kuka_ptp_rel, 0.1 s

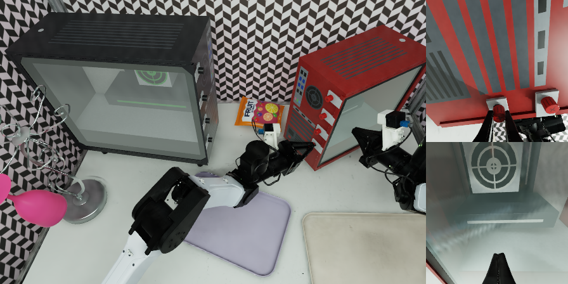R joints -17 112 49 55 -47 -5, 489 -322 152, 86 51 -11, 51 -86 -2, 0. L joints -42 149 99 51 19 -79, 466 -199 116, 47 -88 1, -16 -8 98, 14. Camera 2 -2 725, 62 9 -78, 5 -100 -8

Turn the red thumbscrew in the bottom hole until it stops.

L: PTP_REL {A1 0.00, A2 0.01, A3 0.03, A4 -0.10, A5 0.08, A6 11.43}
L: GRIP(7.4)
